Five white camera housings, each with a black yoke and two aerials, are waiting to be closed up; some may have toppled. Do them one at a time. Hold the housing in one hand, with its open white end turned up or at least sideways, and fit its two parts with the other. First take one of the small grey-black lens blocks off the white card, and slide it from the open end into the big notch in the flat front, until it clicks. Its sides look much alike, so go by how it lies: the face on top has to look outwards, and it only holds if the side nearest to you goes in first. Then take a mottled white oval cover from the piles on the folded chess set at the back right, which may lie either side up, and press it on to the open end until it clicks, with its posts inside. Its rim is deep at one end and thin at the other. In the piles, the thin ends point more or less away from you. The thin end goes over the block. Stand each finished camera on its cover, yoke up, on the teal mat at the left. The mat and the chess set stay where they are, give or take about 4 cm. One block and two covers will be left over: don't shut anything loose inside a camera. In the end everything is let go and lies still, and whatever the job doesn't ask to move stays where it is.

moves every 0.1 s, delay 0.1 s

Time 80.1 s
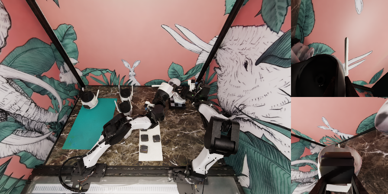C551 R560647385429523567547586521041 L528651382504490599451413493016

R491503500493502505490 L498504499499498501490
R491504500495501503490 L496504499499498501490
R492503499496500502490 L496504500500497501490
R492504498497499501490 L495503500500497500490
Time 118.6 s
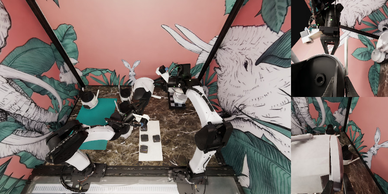C551 R515616370411533530527489595015 L507631346572470562539592499016

R478488457492481508490 L484517526492485502490
R478488457492481508490 L484517526492485502490
R478488457492482508490 L484517526492485502490
R478488457491482508490 L484517526492485502490
R478488457491482508490 L484517526492485502490
R478488457491482508490 L484517526492485502490
R483489467494486507514 L487513520494490502490
R489491478496491505510 L490508515497494501490
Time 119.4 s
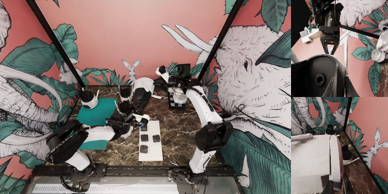C551 R515616370411534530527488596016 L507631346572470563539592499016

R495492488498495503508 L493504509499498501490
R501494500501500501500 L496500503502502501490
R514490495 L496500503
R528486489 L497500503
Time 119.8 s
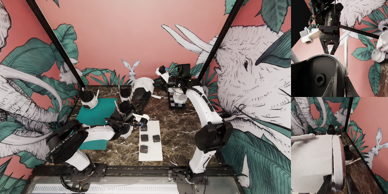C551 R514616369410533528526489596025 L506631346572470562539592499016

R526485488 L497500502
R529479480497503499500
R527473470494506497500
R520473471495505498500
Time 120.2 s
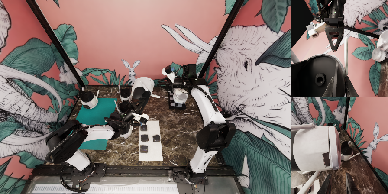C551 R523616368411535529529495596025 L506631347572470562539592500016

R512478471492508495500 L495498508495500501490
R505487474489511493500 L491496516490499501490
R500498476484515490500 L483492523483497502490
R496504477482517489500 L477488524479497501490
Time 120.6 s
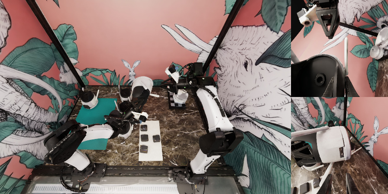C551 R527613361414541531535503593025 L504631351571474565538592495016

R494508478482519488500 L470488522476496501490
R495513481482520487500 L467493520474496501490
R500512487486517490500 L478504513478498502490
R501516490487517490500 L478509510478499502490
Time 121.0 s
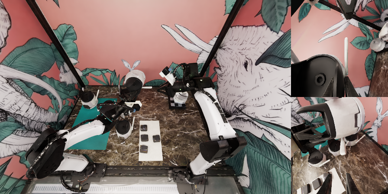C551 R522616355424556533548514587025 L492623359565485574541589482016

R501519492487518490500 L475510510477499501490
R500517491489516490500 L474505508480499501490
R497516490490515490500 L468495508482497498490
R498518490490516489500 L467490507483497497490
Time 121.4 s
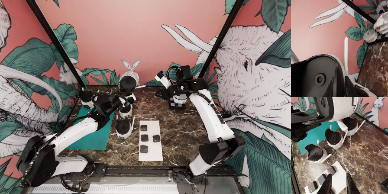C551 R520623353433567533559521578025 L483626364562502579542584466016

R498518491490516490500 L469491506483498497490
R496522490490516489500 L466493508482497497490
R496525491489516489500 L466496509481497497490
R496525492490515489500 L470498507482498497490
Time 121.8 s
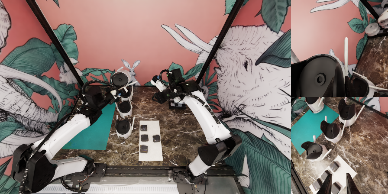C551 R516631350444577531569523568025 L470622369556512582547576456016

R494530492488515488500 L470501509481498497490
R493538493486516487500 L471504511479498497490
R494537495487515488500 L478508511481499497490
R495539493486515488500 L478516512479499497490
